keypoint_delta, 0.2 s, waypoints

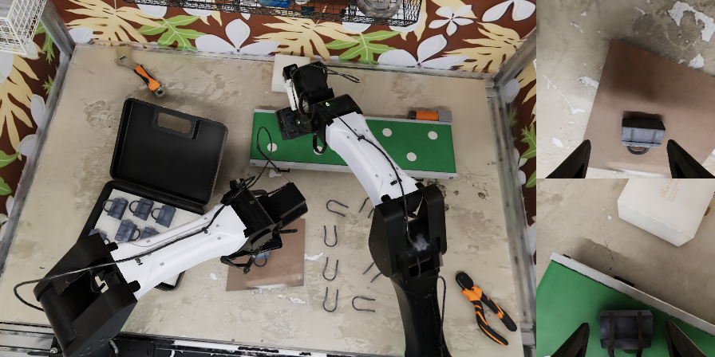R 77 812 471, -18 87 46, 93 0 36, 67. L -26 820 183, -4 100 9, 97 1 26, 67. Camera 875, 1 93 37, 100 -1 0

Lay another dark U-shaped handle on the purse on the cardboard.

R501465489499502497509502497 L461489512481500514508500483
